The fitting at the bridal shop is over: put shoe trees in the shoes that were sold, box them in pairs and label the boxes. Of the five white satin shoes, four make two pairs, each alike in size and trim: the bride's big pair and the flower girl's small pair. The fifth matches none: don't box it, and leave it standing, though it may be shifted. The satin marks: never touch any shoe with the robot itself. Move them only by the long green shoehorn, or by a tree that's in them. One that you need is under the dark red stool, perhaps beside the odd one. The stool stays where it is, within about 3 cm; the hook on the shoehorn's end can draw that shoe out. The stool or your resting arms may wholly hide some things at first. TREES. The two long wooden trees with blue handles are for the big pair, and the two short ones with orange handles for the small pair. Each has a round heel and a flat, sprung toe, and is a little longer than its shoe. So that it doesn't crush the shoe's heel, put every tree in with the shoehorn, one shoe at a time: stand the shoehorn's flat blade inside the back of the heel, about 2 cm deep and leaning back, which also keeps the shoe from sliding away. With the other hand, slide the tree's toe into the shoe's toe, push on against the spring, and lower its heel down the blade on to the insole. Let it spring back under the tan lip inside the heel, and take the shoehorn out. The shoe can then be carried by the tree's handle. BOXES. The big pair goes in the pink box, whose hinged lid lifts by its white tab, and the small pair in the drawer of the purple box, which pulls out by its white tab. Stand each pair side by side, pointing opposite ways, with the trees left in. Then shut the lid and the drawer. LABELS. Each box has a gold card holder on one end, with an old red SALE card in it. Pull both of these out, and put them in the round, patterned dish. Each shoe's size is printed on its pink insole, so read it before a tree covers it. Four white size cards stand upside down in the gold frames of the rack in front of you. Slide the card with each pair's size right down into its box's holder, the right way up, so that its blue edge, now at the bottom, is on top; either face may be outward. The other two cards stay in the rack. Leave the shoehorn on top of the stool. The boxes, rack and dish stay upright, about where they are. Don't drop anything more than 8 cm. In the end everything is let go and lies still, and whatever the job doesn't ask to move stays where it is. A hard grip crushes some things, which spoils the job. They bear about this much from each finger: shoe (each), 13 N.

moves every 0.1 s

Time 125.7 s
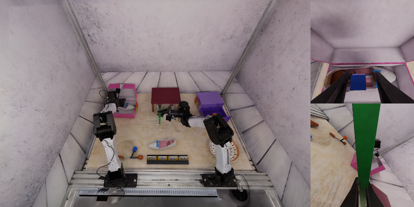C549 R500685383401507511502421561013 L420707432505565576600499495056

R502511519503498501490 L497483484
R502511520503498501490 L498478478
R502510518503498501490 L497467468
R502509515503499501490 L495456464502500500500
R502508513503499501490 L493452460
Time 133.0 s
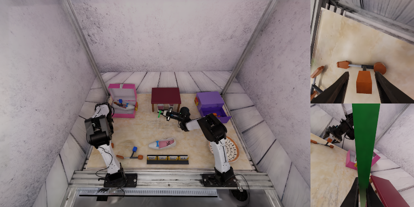C549 R501686389405492531530441575013 L408714355481593469456520588056

R501482494481508508490 L497495504503501502500
R501482495482509507490 L498495504503501502500
R502484496481510507490 L498495504503501502500
R502486496481510506490 L498495503
R502488497481510505490 L498497502
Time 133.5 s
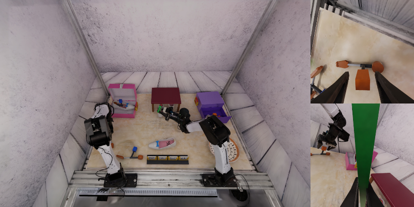C549 R501682389410493543542461582013 L407713356480594472456517588056

R502490497481510505490
R503491497481511504490
R503490497483511504490
R504488498485512504490
R505487495488514505490
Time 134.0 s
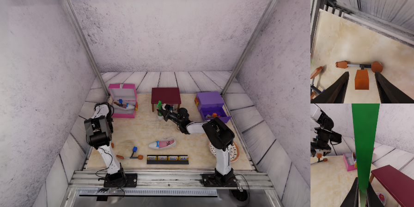C549 R501680389416498554553478582013 L407713356479594472457516589056

R507487491490516505490
R508489483494519505490
R510488479497522505490
R512488474499523506490
R513484473502524507490
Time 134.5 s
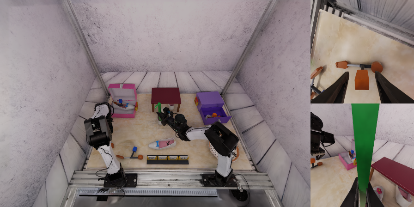C549 R501680382430502572571488570013 L407713356479594472457516589056

R514481473503524507490
R515480473504524508490
R516480472504523508490
R516480471503523508490
R517481471503522509490
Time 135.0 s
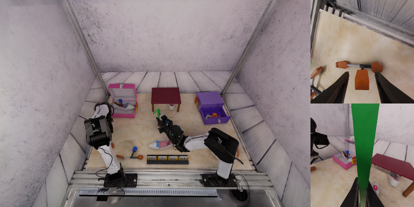C549 R500680370449500586585489551013 L407713356479594472457516589056

R519482471503520509490
R529484476502520510490
R538485481502519510490
R545486487501519511490
R547487490500519511490
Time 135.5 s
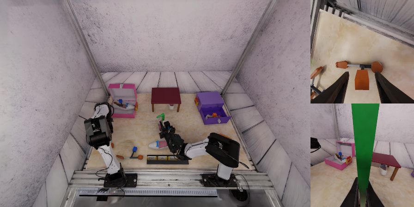C549 R508679362467496594594495532013 L407713356479594472457516589056

R546488493500518511490
R546489494499517511490
R545491496499517511490
R545492499498517511490
R545495503497517510490
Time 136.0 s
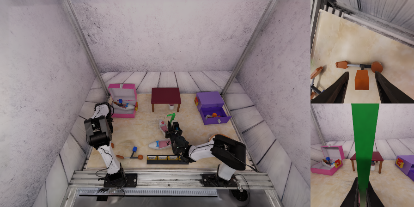C549 R522678361487496599599507514013 L407713356479594472457516589056

R545498505496517508490
R545502507494518507490
R542504507493517507490
R539505506493516507490
R537505506494516508490
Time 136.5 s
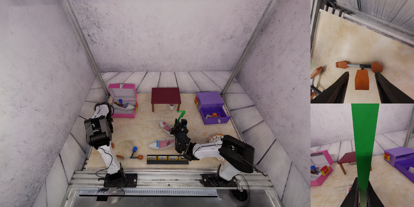C549 R535678365506502600598518494013 L407713356479594472457516589056

R536502507495515510490
R535499508496515511490
R536494508497514512490
R537492509499513513490
R537493504500511511490
